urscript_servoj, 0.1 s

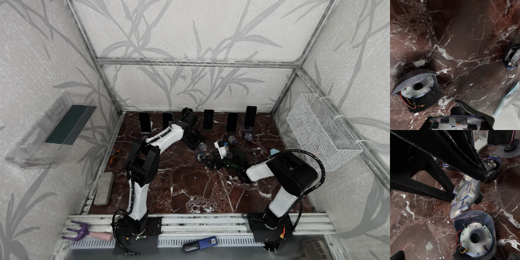R joints 30 100 27 51 -25 18, 313 -39 76, 51 79 -34, 66 -61 -44, 94. L joints -30 116 92 -42 24 -68, 375 1 103, 11 -54 -84, 51 -69 51, 43. Camera -122 76 854, 63 -5 -78, -4 -100 3
servoj([0.5304, 1.7420, 0.4690, 0.8910, -0.4337, 0.3158]) # right
rq_move(2) # right
servoj([-0.5295, 2.0251, 1.6144, -0.7384, 0.4219, -1.1935]) # left
rq_move(140) # left

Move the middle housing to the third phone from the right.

servoj([0.6251, 1.8409, 0.4198, 1.0829, -0.1886, 0.1210]) # right
rq_move(3) # right
servoj([-0.5806, 2.1772, 1.8397, -1.0783, 0.2783, -1.2802]) # left
rq_move(154) # left
